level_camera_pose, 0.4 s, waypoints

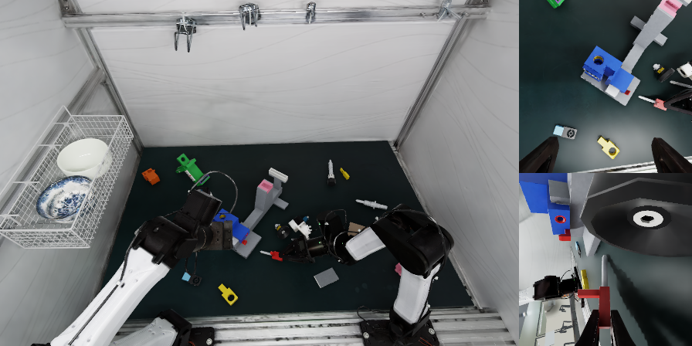R 74 845 361, -92 38 -8, 37 92 11, 10. L -129 654 340, 11 85 51, 99 -11 -4, 89. Camera 875, 0 77 64, 100 1 0
R518711340408538492537592511010 L468663335511585551599489496089

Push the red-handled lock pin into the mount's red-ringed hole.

R518704343406533495532593519000 L468664335512585551599489496089
